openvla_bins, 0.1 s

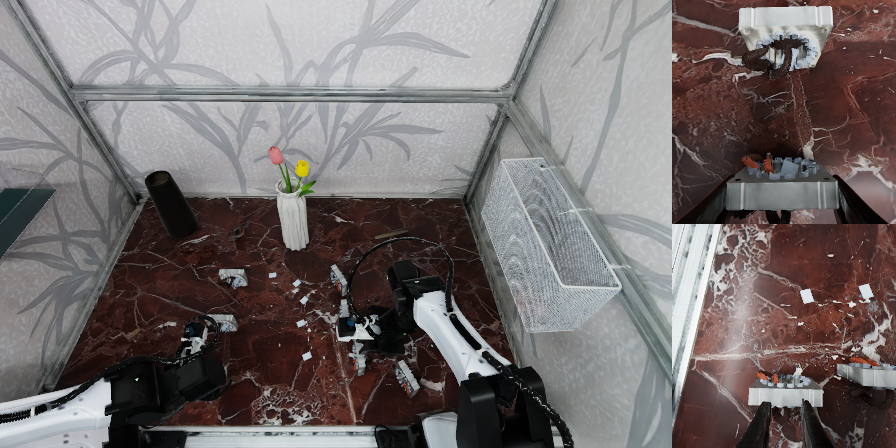R 61 272 770, -54 60 59, -15 -76 64, 24. L -295 329 775, 1 13 99, 100 1 -1, 67. Camera 867, 1 -64 -76

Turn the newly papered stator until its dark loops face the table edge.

128 128 128 128 128 128 67 128 128 128 128 128 128 72
